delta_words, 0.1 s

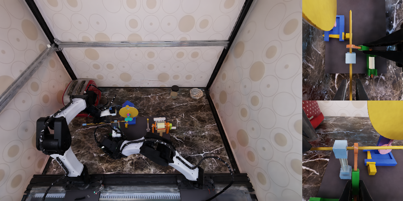R -210 825 420, -7 39 92, 100 0 8, 9. L -277 764 457, 48 88 2, 7 -1 -100, 16. Camera 885, 0 77 64, 100 0 0

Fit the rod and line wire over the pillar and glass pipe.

R close 9 L left 2 up 5 away 1 tipaway 0 open 1
